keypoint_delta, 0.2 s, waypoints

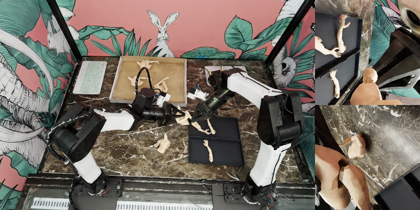R 152 706 376, -65 68 -35, 61 73 31, 10. L 93 697 387, 95 31 6, 31 -95 8, 30. Camera 831, -1 84 54, 100 1 0

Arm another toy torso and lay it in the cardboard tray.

R480491490492481492475469486 L506505503488535506506478510
